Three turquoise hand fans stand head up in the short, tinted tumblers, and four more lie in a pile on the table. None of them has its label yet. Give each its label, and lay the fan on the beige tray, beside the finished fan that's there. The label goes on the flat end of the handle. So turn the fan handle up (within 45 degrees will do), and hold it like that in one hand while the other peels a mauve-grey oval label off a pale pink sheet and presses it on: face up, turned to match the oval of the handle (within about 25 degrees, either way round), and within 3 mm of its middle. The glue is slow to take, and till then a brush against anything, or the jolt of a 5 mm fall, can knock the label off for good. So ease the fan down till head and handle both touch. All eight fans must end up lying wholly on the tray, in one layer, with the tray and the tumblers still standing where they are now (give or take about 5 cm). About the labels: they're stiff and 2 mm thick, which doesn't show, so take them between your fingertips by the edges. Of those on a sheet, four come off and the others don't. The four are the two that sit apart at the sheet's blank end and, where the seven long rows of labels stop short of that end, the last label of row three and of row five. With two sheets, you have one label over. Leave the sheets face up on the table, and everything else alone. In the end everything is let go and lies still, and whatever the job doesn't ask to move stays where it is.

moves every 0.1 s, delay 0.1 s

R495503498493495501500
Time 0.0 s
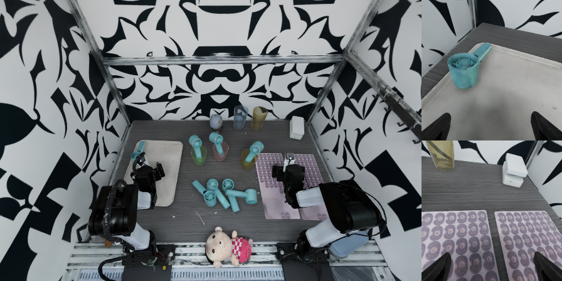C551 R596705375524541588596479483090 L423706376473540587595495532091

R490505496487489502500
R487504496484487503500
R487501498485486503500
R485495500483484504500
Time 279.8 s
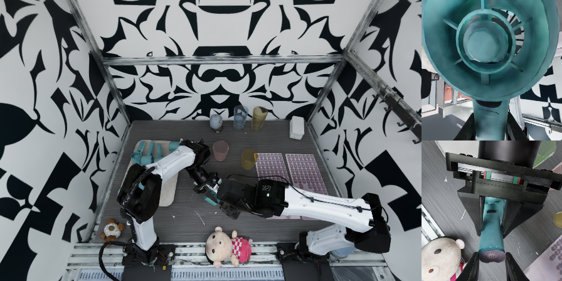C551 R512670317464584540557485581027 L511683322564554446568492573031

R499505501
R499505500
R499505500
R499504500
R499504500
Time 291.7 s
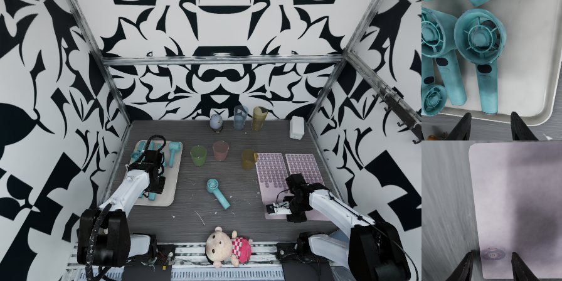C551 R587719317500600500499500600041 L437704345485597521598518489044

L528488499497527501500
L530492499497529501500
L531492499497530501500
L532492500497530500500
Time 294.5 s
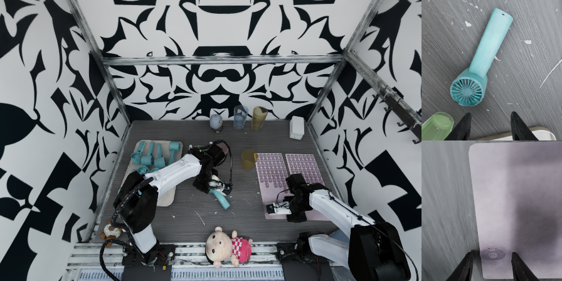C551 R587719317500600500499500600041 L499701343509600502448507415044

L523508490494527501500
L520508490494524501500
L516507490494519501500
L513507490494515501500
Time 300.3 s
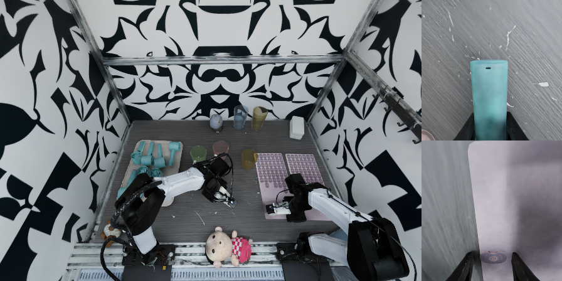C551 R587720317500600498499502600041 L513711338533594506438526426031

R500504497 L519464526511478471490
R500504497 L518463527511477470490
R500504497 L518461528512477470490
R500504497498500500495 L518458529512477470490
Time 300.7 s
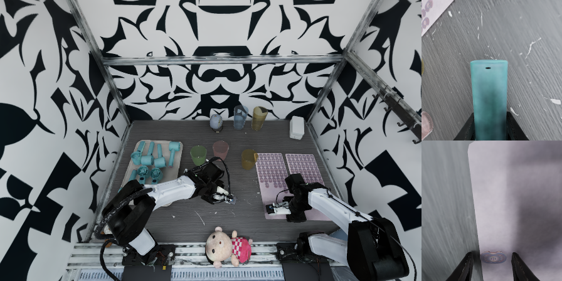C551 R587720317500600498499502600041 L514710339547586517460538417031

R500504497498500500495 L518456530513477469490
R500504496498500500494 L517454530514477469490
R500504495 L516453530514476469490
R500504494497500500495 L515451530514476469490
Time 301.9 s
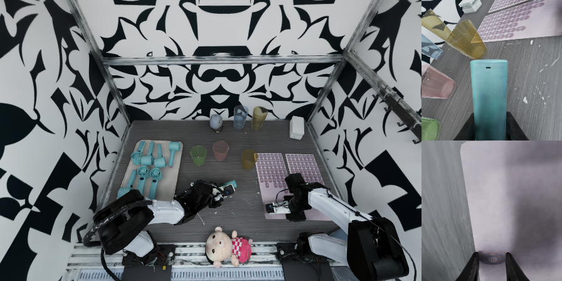C551 R587720318500600500499500600027 L517703345565547560538547421031

R501493493499500500500 L501449523513475466490
R501488492 L502455519512477469490
R501483491 L502461516511479473490
R499477494498502500500 L501463514510484478490
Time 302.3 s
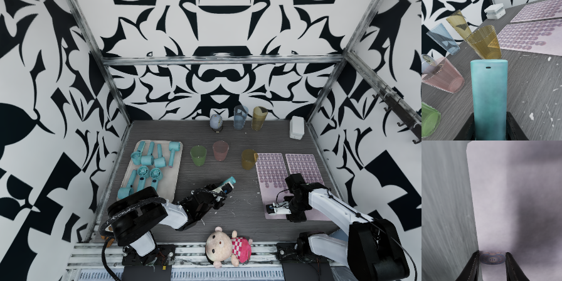C551 R587719317500600498499502600027 L518701347560534572560541431031

R497471499498504501500 L500463515509488482490
R493468504498509501500 L499461515509491484490
R490468504498513502500 L500464514509493487490
R484471505496519503500 L500467512508494488490
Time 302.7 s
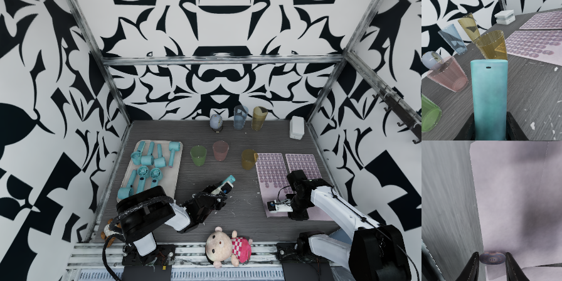C551 R587713317500600497504503600027 L518700347558528577567537436031

R481473505495523504500 L500469512507494490490
R477475507494527504500 L501472510507495491490
R475476508494529505500 L503476507506497492490
R473477509493529505500 L504479505505498493490
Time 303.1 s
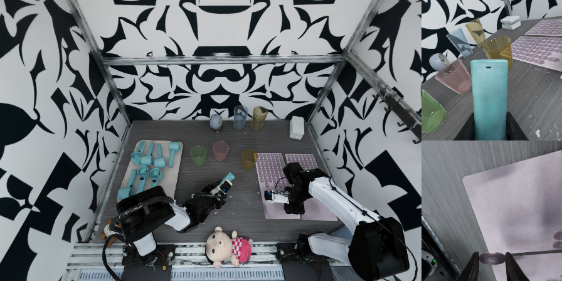C551 R582706321498600493524507597027 L517696349556523580571536440031

R473477509493530505500 L504485503503499495490
R472476509493529505500 L502492502
R472475508493529505500 L501498500
R472475508493529505500
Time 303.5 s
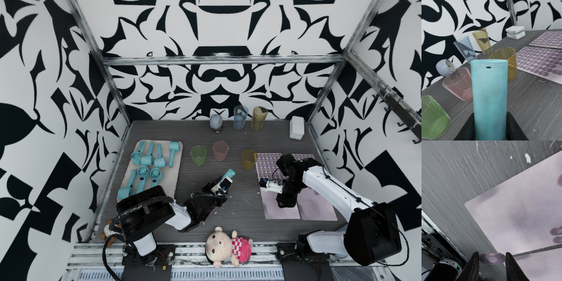C551 R575700325492599488549514586027 L518692351555517582574535443031

R472476508492529504500
R472476508492529504500
R472476509492529504500
R474476508493528504500
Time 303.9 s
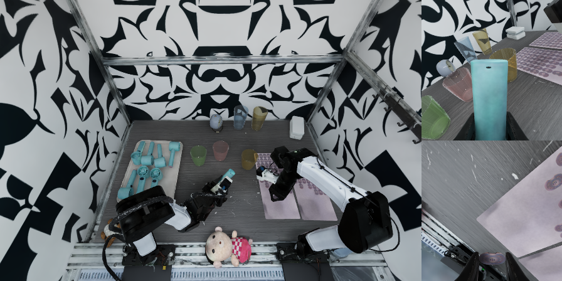C551 R567695329486598485569520569027 L518692351555516582574534443031

R476478507493525504500
R479481505494521504500
R485485502495514503500
R487486501496512503500
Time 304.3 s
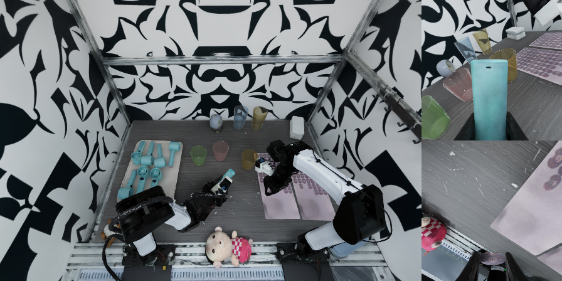C551 R561691332481597483583525550027 L518691351555516582575534443031

R488486502497510503500
R487486503498509503500
R487487504498509503500
R487487504498508503500
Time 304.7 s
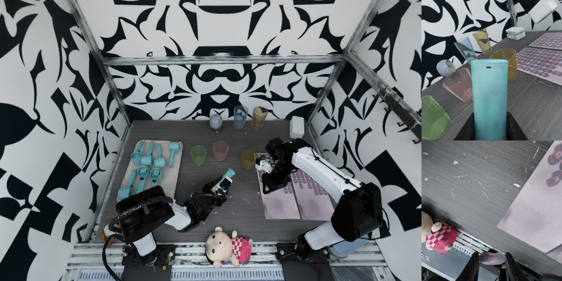C551 R559689333479596482587527540027 L518691351555516582575534443031

R487487504498508503500
R489488503499507503500
R491489502500504503500
R493491501500502503500
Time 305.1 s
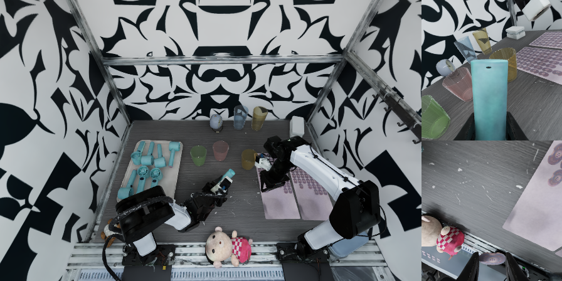C551 R557688334477595481590529533027 L518692351555517582574535443031

R494491501
R494491501
R494491502
R495493501
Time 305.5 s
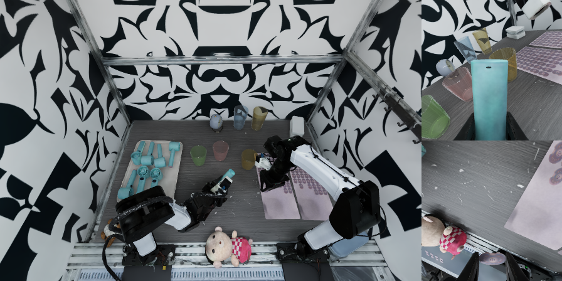C551 R557687334475595481590530532027 L518692351555517582574535443031

R497496500
hold
hold
hold
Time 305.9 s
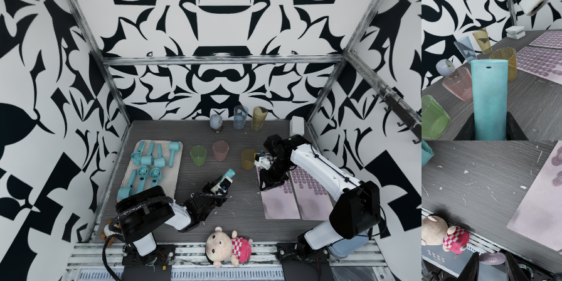C551 R556685334474595481590531532027 L518692351555517582574535443031

hold
R493494505499508500500
R485488509496515501500
R478484513494522502500
R477485513492525502500
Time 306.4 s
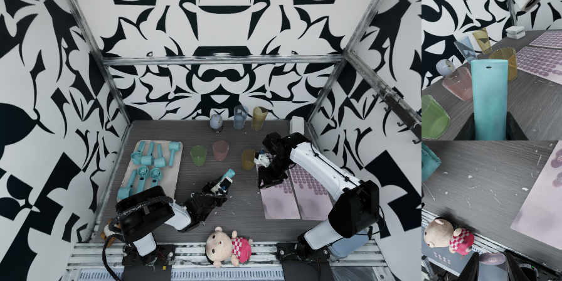C551 R553682337472594483591532525027 L518692351555517582574535443031

R477486511490527502500
R477486510489528501500
R476486511489528502500
R476486512489529502500
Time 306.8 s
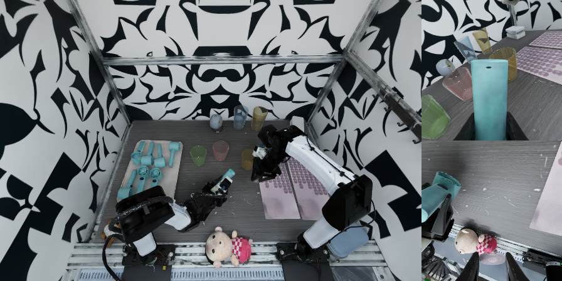C551 R545677341465592484594535500027 L518692351555517582574535443031

R475487512489529502500
R474488513489529501500
R472490514489529501500
R472492515490528501500
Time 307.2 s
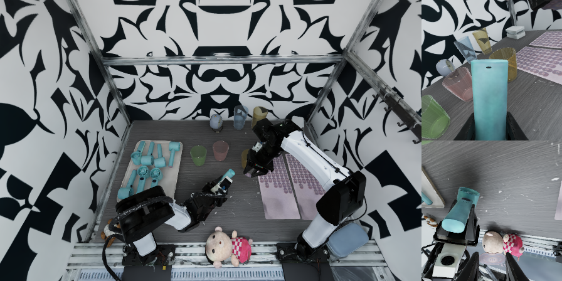C551 R537672345459590486589536472027 L518692351555517582574535443031

R480496512492521501500
R482498512494518501500
R483500513496515502500
R483501513498513502500
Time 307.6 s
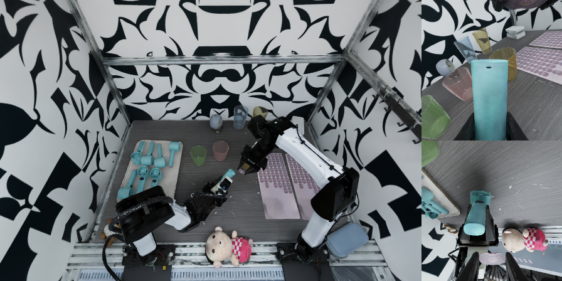C551 R532670347456589486581533451027 L518692351555517582574535443031

R484503512499509502500
R486505511501507502500
R487505511502505502500
R490505510502504501500
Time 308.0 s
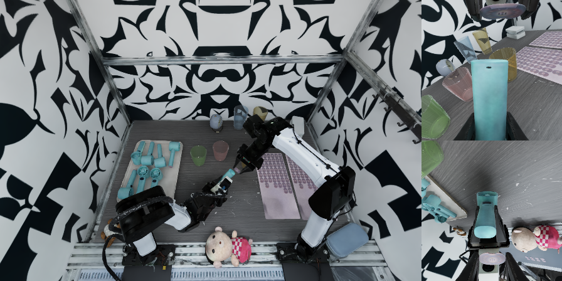C551 R528670349454588488576532444027 L518692351555517582574535443031

R493508507502502500500
R495511505501500500500
R495513504
R497514504
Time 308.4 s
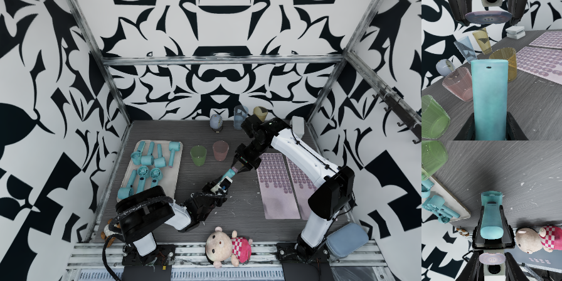C551 R526670349453587489575533443027 L518692351555517582574535443031

R497512504
R498509505
R498508505
R499508504
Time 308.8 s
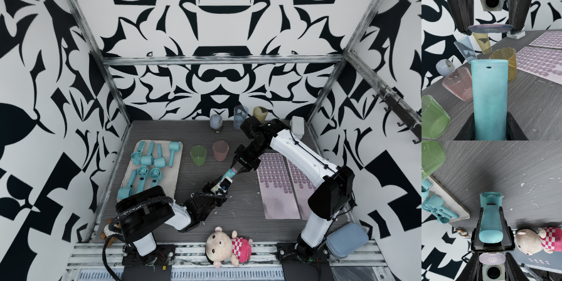C551 R525672349453587488575533443027 L518692351555517582574535443031

R499508504
R499506503
R499504503
R500502502
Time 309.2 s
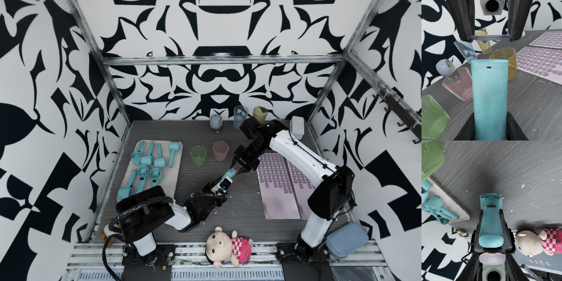C551 R525673350452587489575534443027 L518692351555517582574535443031

R500502501
hold
hold
hold
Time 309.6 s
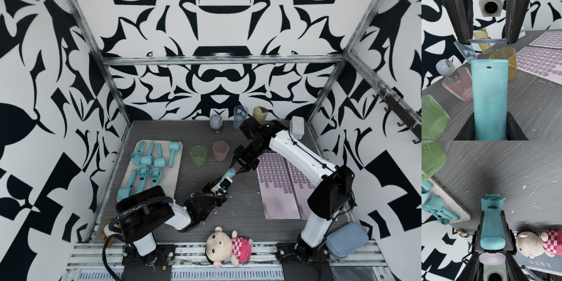C551 R525674350452587489575534443027 L518692351555517582574535443031

hold
R502502502501499499500
R502503504
R501504503
R500504503
R499503502
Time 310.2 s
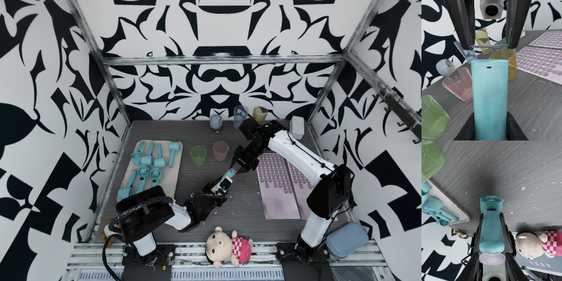C551 R525675350453588489575533443027 L518692351555517582574535443031

R499503502
R498504501
R498503500
R498502500
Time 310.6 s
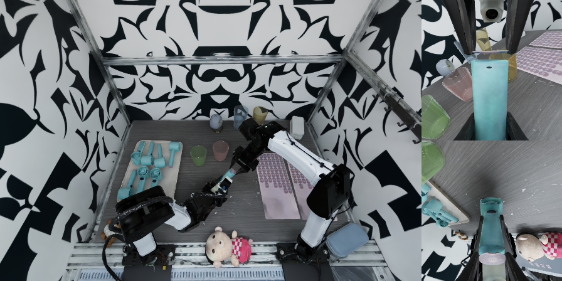C551 R524676351453588489575533443027 L518692351555517582574535443031

hold
hold
hold
hold
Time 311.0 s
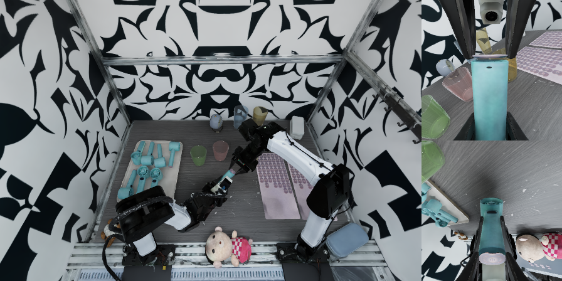C551 R524676351453588489575533444027 L518692351555517582574535443031

hold
R500501500
R499502500
R498503500
R498502499
R498502499
R498501499
